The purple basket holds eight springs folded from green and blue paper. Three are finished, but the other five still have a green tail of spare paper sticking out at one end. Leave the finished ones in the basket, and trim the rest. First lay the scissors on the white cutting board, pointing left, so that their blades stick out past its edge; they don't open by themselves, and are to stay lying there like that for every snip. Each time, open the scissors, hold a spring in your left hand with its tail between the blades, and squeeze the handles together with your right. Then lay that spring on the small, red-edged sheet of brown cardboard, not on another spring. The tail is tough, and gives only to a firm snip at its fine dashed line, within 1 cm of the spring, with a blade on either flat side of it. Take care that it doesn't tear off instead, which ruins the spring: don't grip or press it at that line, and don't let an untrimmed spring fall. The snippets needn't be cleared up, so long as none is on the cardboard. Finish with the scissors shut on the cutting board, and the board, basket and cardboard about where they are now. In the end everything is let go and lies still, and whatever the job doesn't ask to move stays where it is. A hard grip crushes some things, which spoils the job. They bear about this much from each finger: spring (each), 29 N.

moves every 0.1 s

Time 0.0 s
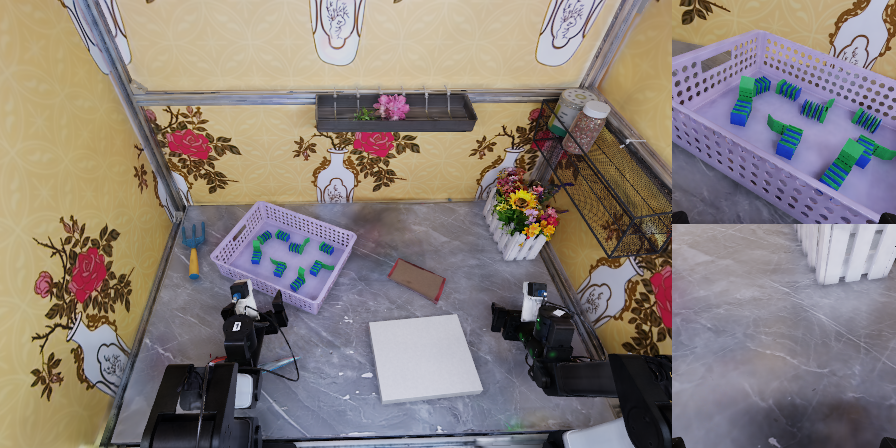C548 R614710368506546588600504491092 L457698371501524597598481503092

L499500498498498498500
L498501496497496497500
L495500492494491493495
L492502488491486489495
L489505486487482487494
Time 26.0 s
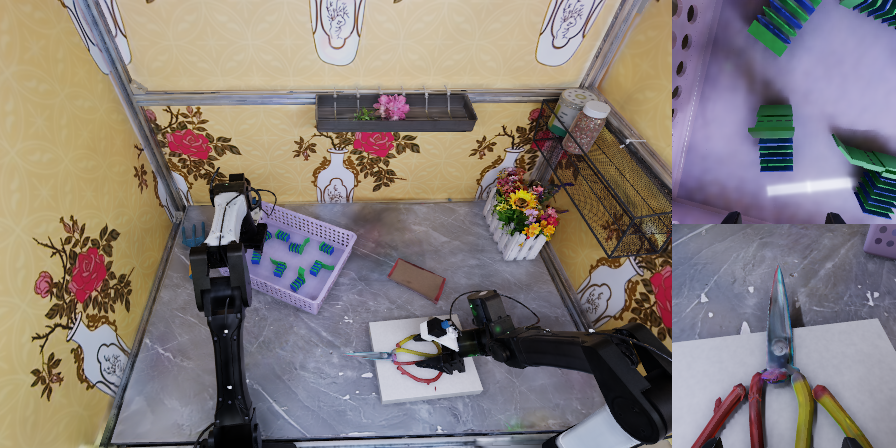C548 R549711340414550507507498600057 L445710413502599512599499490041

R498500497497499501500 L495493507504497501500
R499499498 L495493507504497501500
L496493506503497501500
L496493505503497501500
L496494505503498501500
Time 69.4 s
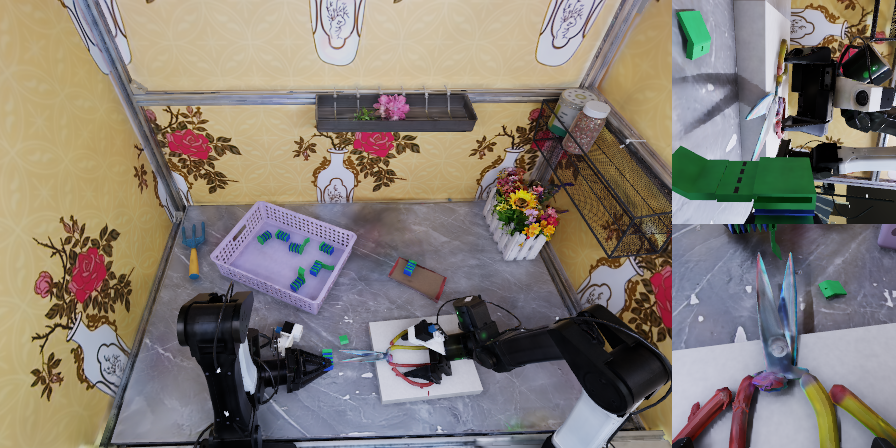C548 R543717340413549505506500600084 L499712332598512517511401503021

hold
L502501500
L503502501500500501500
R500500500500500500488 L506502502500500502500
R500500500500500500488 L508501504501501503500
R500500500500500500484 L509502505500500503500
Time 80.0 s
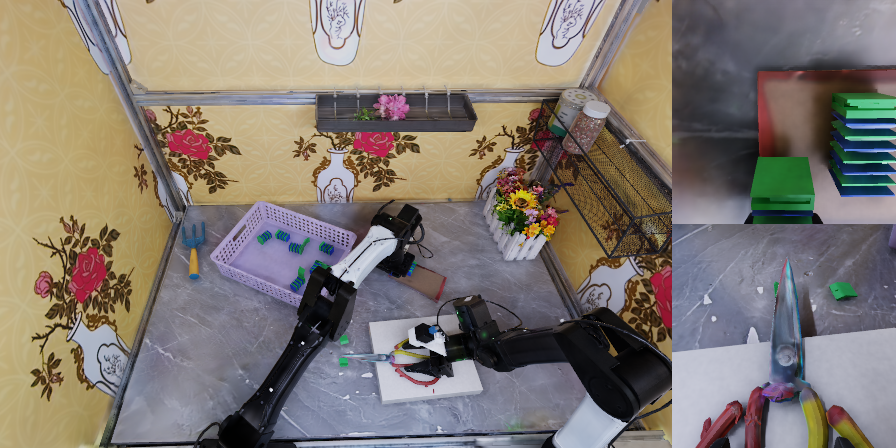C548 R543716338413549503504501600050 L544723402514597520585498448021

L497492499
L499492500
L499497500
hold
L499503499
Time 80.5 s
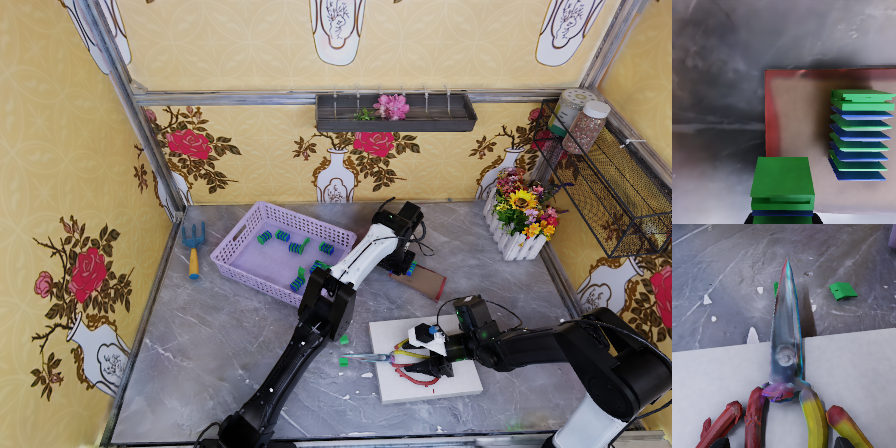C548 R543716338413549503504501600050 L543720402513597521585500448021

L500503499
L500503500
L500503500
L500503500
L500505500
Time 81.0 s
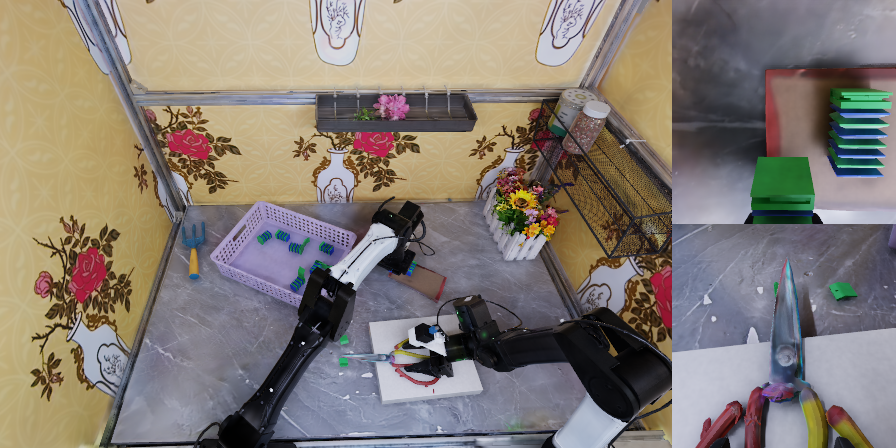C548 R543716338413549503504501600050 L543719402513597521585500448021

L500505500
L500505500
L500503500
hold
L501498500
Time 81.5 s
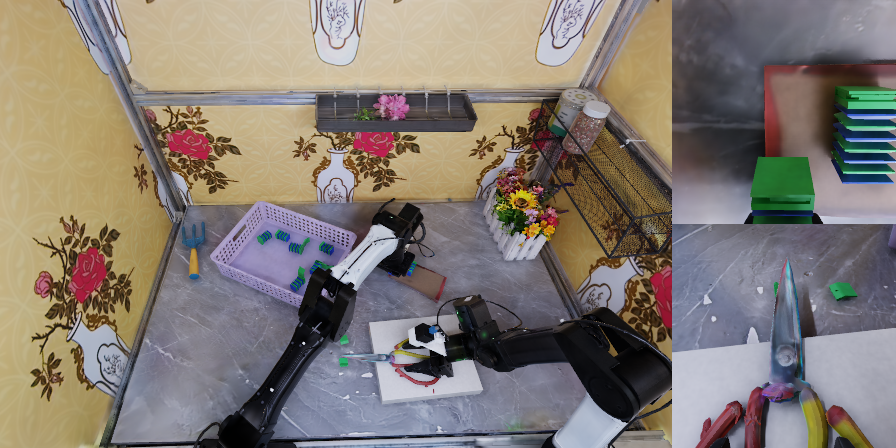C548 R543716338413549503504501600050 L543721402512597520585500448021

L501498500
L501498501
L501498501
L501497501
L501499501
L502501501
L504504501
L505508501
L505509501
L505510501
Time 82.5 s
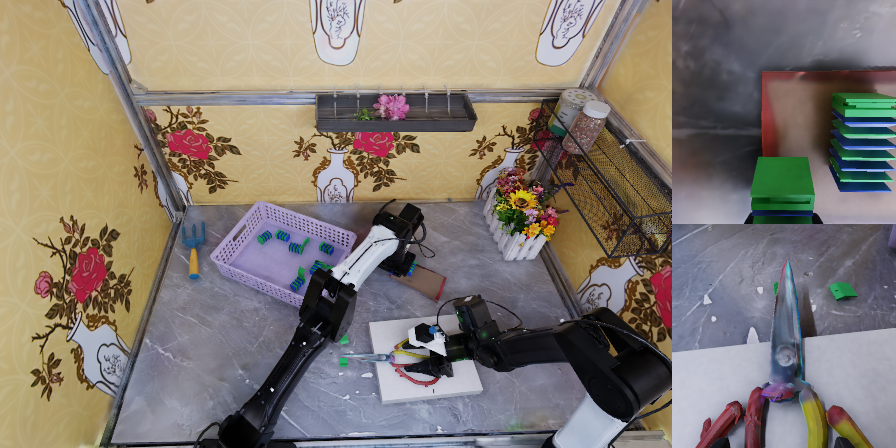C548 R543716338413549503504501600050 L544722403512597521586500448021

L504508500
L502506500
L502504500500500500516
L502504500500500500516
L501505500500500500510
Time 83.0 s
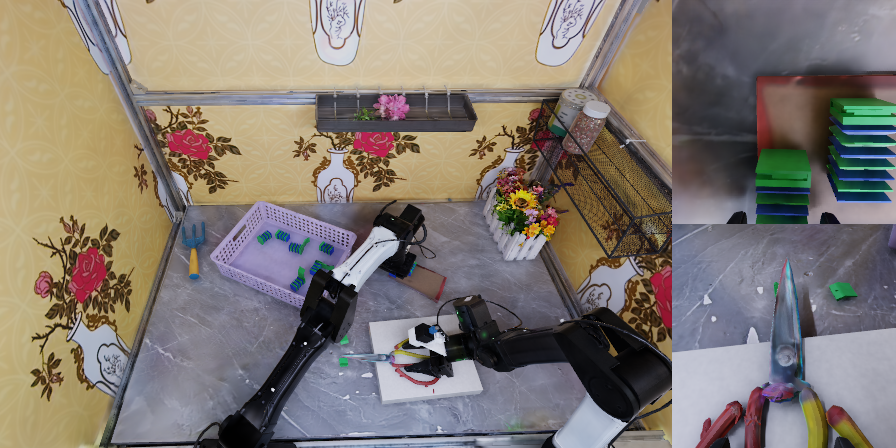C548 R543716338413549503504501600050 L544722403513597521586500448036

L501505500
L500505499
L500503499
R500501500 L499495499
R500502500 L500485500501500499500
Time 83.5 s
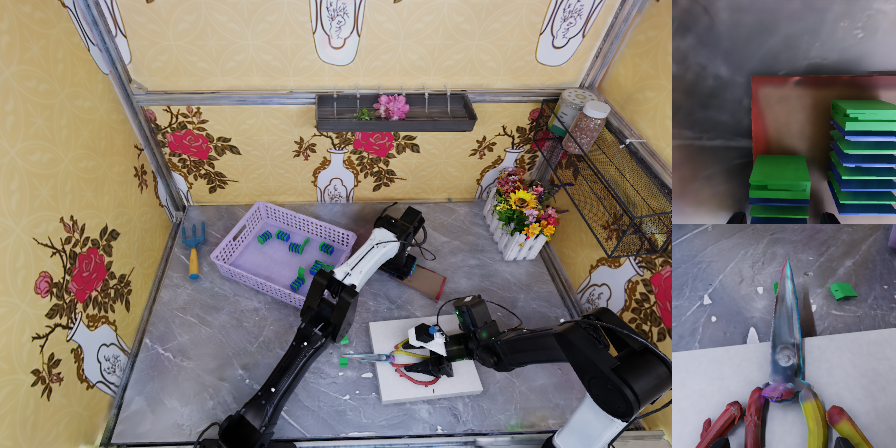C548 R543716338413549503504501600050 L545724403513597521586500448036

R501503501 L499472499502500498500
R501505501 L497464496502500498500
R501505501 L488453495502501499500
R501505500 L480442494502502499500
R501505500 L481445496502502499500
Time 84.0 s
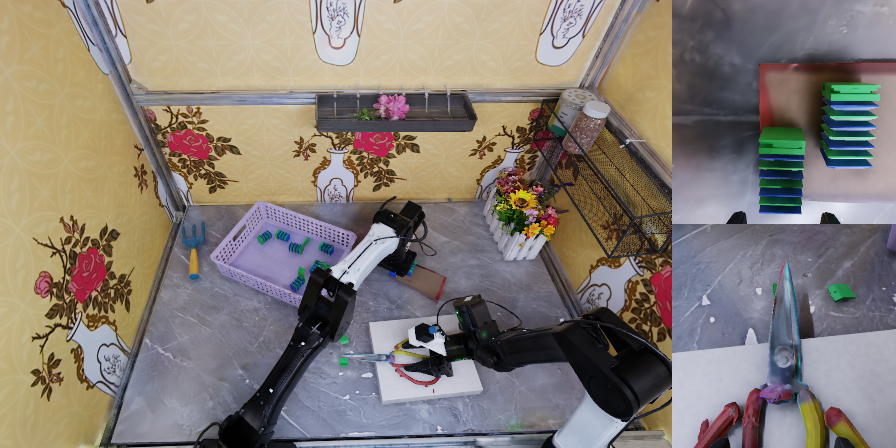C548 R543716338413549503504500600050 L543716401513597521585500448036

R501505500 L473449497501503501500
R501505500 L463458497498504503500
R501505500 L455461494496505505500
R501504500 L464463495498504503500
R501502500 L465457493499505502500
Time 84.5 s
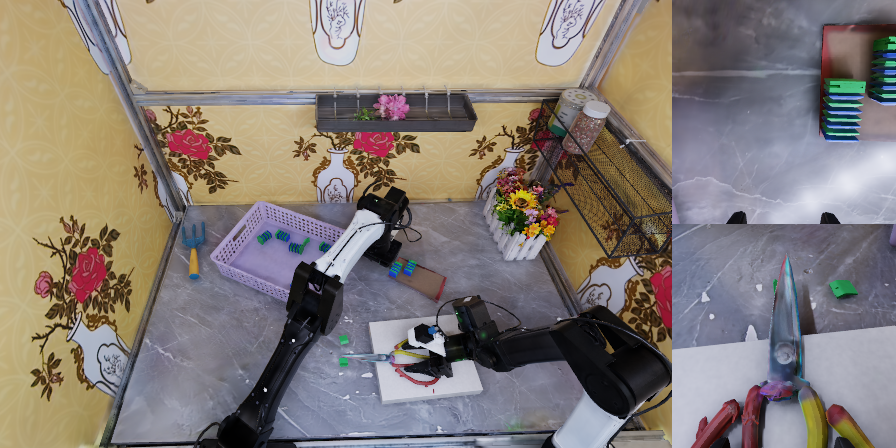C548 R543717338413549503503501600050 L531707401508598518585502447036

L465456491499506502500
L460458489497506503500
L465466491497505502500
L462471490497505502505
L460470489497505502505
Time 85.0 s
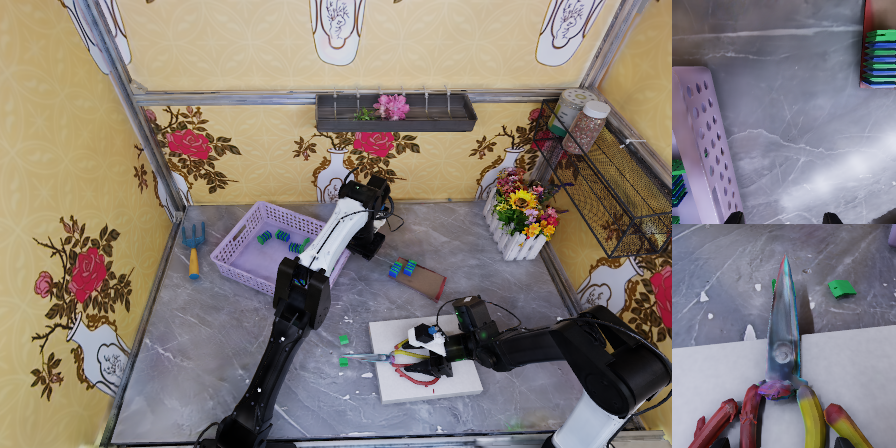C548 R543717339413549503504501600050 L520700400505599515583504445038

L456467487497506502500
L466469492500505500500
L463478490498505501500
L461486488496505502500
L457489489496506502500
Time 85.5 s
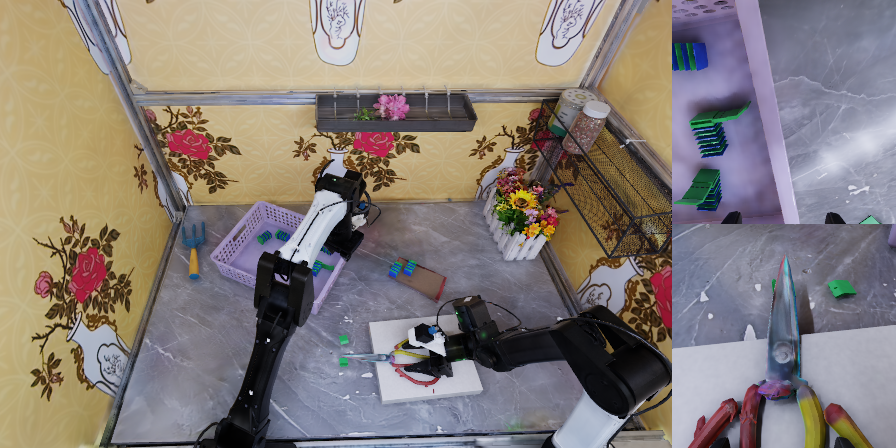C548 R543717339413549503504501600050 L504696397501600508581504442041

L466488493498505501500
L466489493498505500500
L466492493497505500500
L460497491495505501500
L467495493497504501500
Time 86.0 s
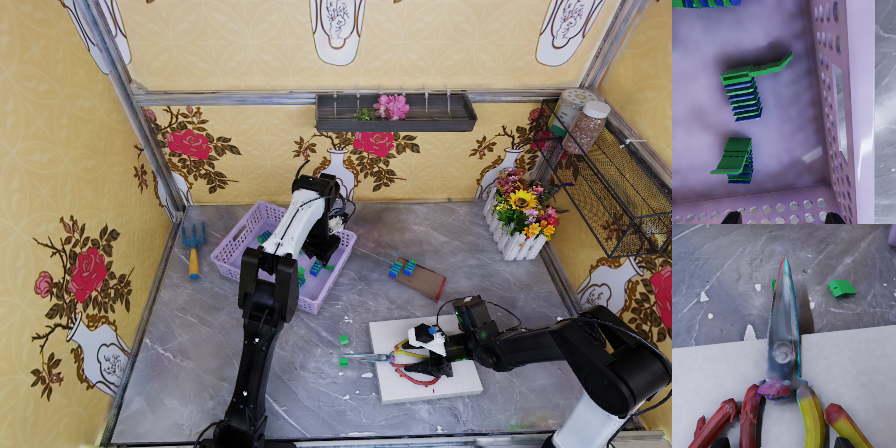C548 R543717339413549503504501600050 L489700395498600500580501440041

L466497492496504500500
L468496492496505500500
L468496492496505500500
L469495492496504500500
L479493492498503500500
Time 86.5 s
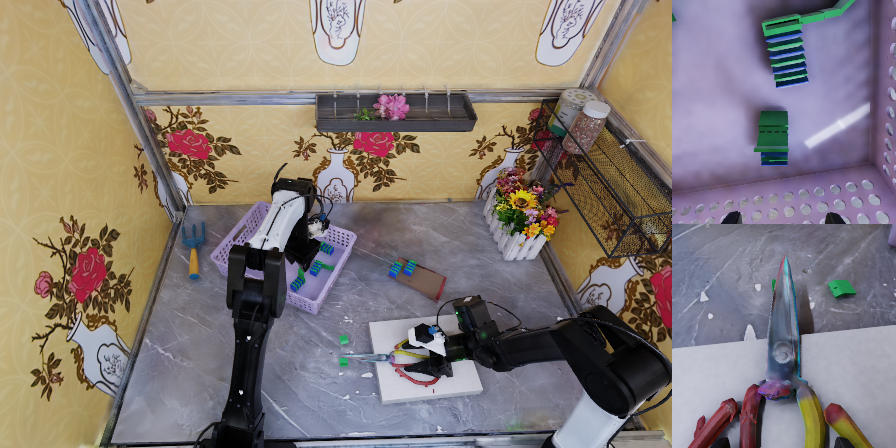C548 R543717339413549503504501600050 L478704395497600494580498440041

L485495492498503500500
L488497492497503500500
L488497493497503500500
L487498494497502500500
L487500493496502500500
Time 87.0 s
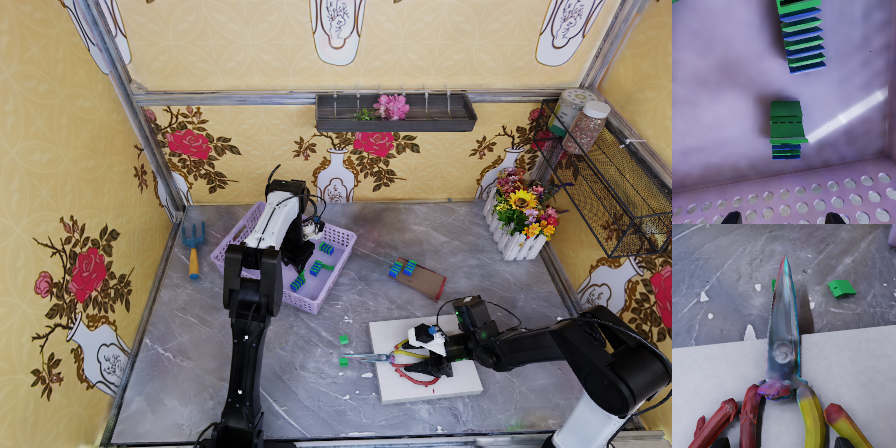C548 R543717339413549503504501600050 L475705394497600492579497439041

L489502492495502500500
L491505492494502501500
L493508491494502501500
L494508491493502501500
L495504492495501500500
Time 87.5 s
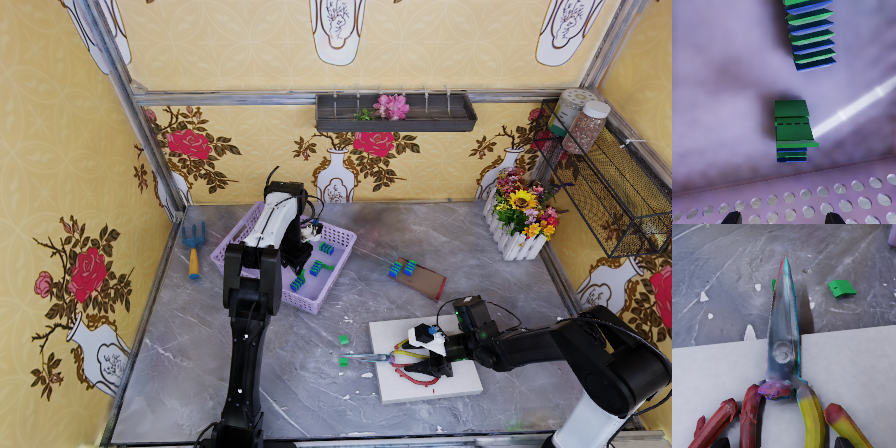C548 R543717339413549503504501600050 L473707394497599489579496438041

L495502492495501500500
L495499493496501500500
L495499493496501500500
L495499493496501500500
L495498493496501500500
L495498494497501500500
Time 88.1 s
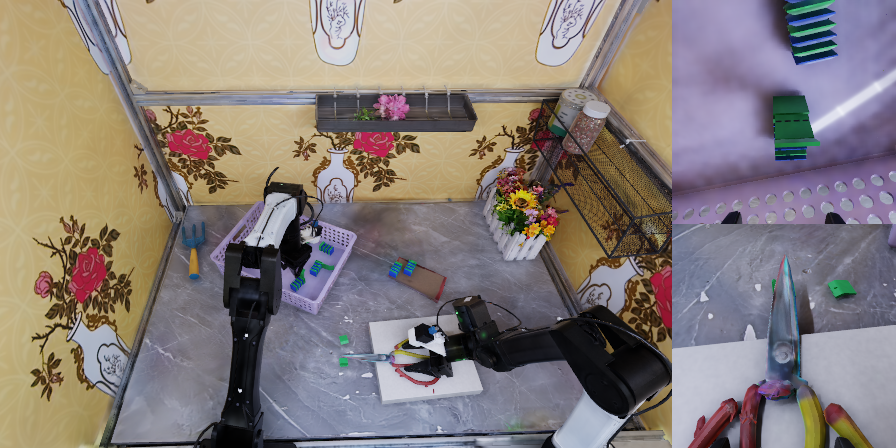C548 R543717339413549503504501600050 L473708393496599487578495438041

L497498496
L499499497
L500499498
hold
hold
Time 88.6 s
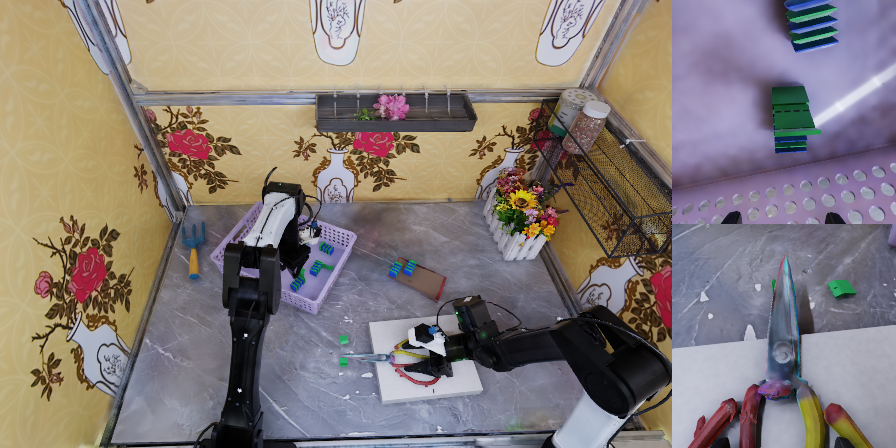C548 R543717339413549503504501600050 L472708392496599486578494438041

R500501499499501500505 L501505499499500500500
R500501499499501500505 L501511498497499501500
R500501500500501500513 L502521497496499501500
R500501501500501499511 L503529496495499501500
R500501502500501499506 L503529496496498501500
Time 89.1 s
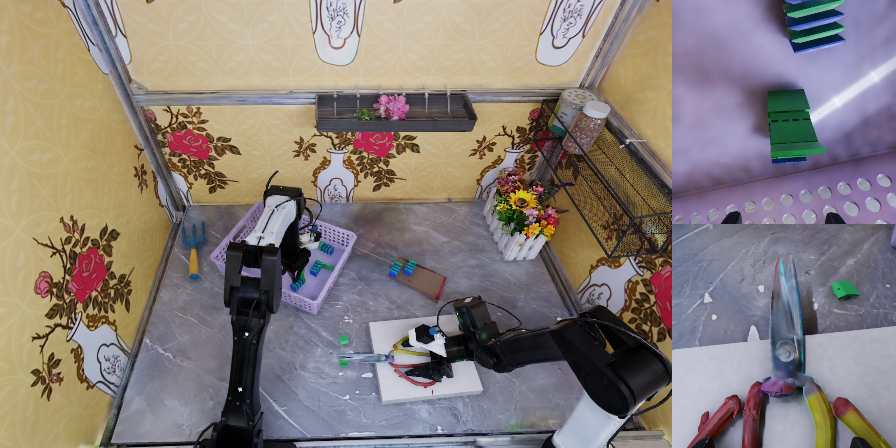C548 R543717338413549502503501600065 L472711391496598482578492438041

R500501502500501499512 L503526499
R500501502500501499512 L504522501
R500501501500501499506 L504519503
L504518502
R500501501500501499508 L504516502
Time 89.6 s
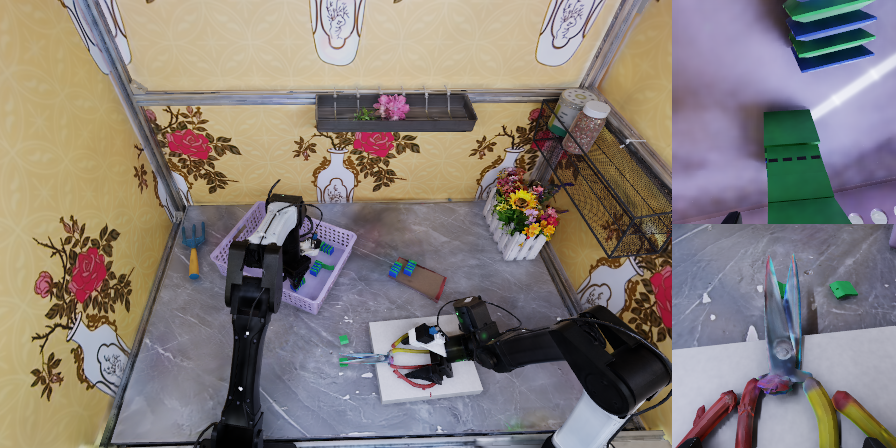C548 R543717338413549503504501600078 L471718390495598480578491438041

R501501501500501499508 L504516502
L504516502
L504515501
L504514500
L504512500
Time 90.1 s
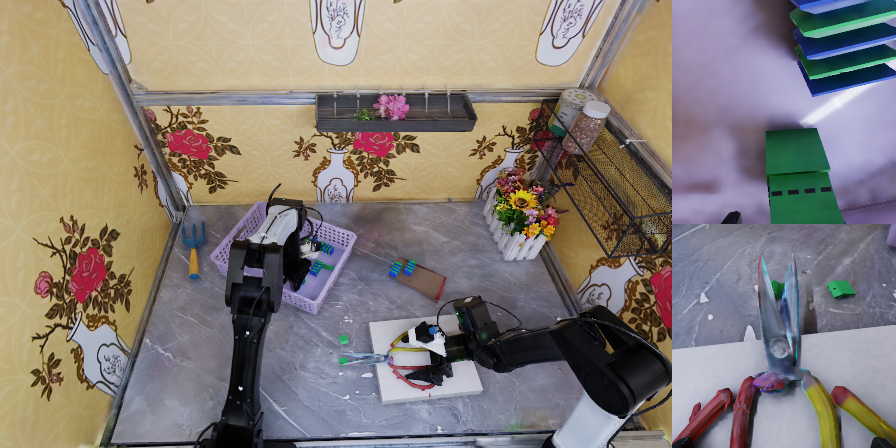C548 R543717339413549503504501600084 L471721391496598481578491438041

L504509500
L504508499
L504508499
L504507499
L503506499
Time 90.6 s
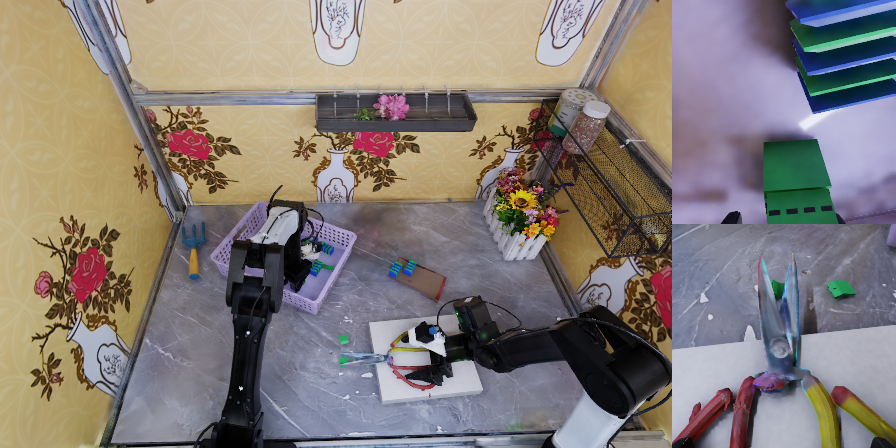C548 R543717339413549503504501600084 L472722391495598481579492439041

L502504500
L501502500
hold
hold
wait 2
L500499500500501500495
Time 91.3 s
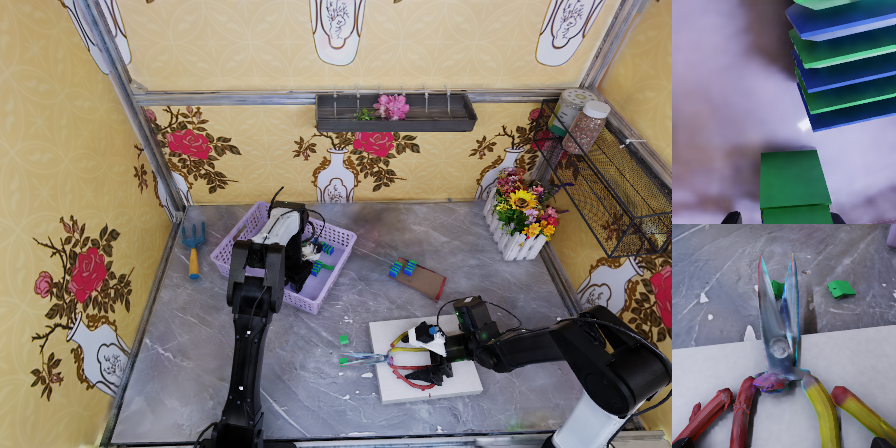C548 R543717339413549503504501600084 L472724391495598481579492440040

L500499500500501500495
L500499500500501500493
L500500500500501500493
L500500500500501500493
L500500500500501500493
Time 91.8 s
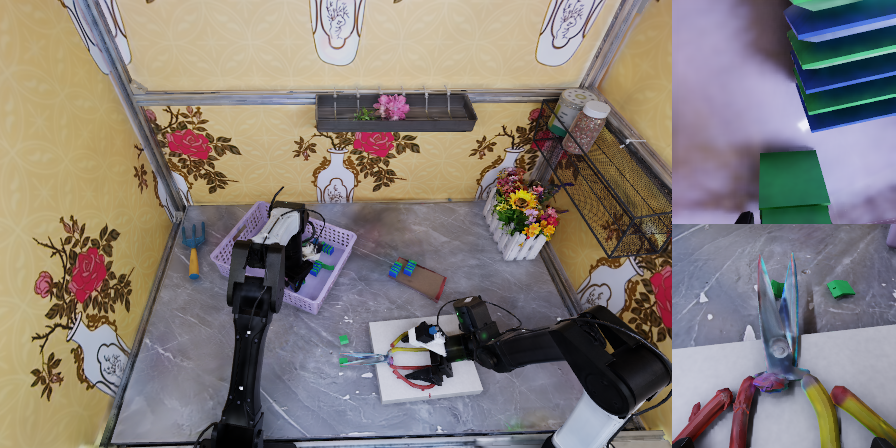C548 R543717339413549503504501600084 L473724391495598481579492440028

L500500500500500500493
L500500500500500500493
L499500500500500500493
L499499500500500500493
L500500500500500500495
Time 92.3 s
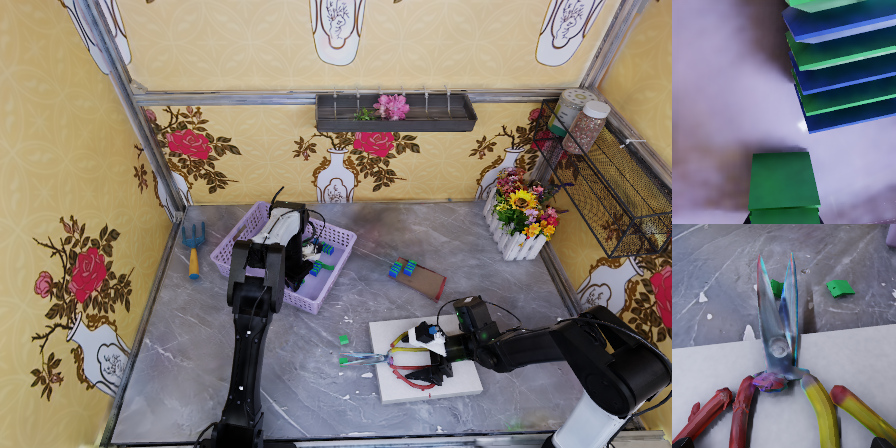C548 R543717339413549503504501600084 L473724391495598481579492440022

L500500500500500500495
L499496500500500500506
L499492500
L499482500
L499471501
L499463502502500499500
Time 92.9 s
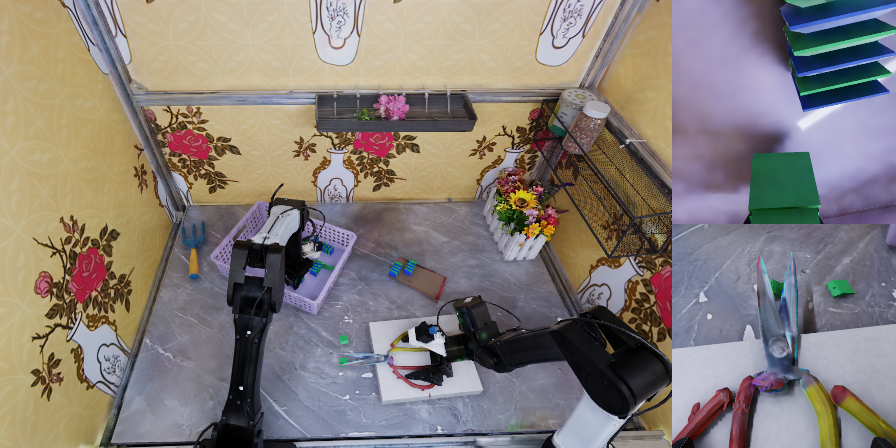C548 R543717339413549503504501600084 L473720391495598481579492439022

L498461501
L498467497
L499469498
L499475498
L499480499
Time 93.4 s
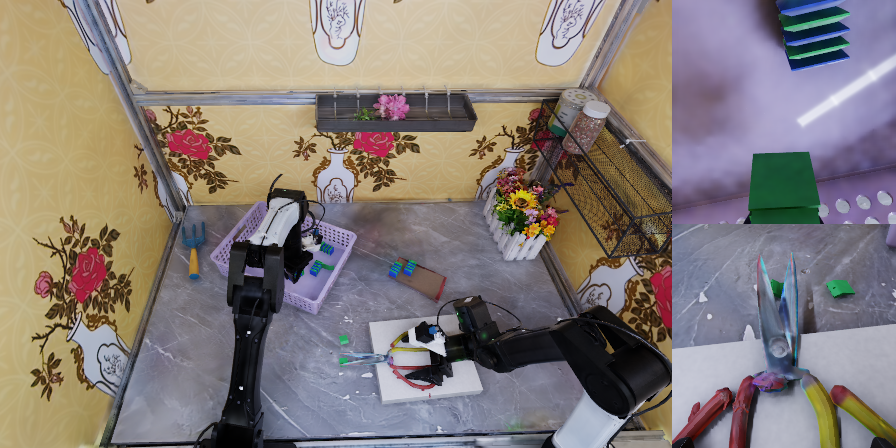C548 R543717339413549503504501600084 L473714391495598480579491439022

L499483499
L499483501
L499484502503500499500
L500484502503500499500
L500485502503500499500
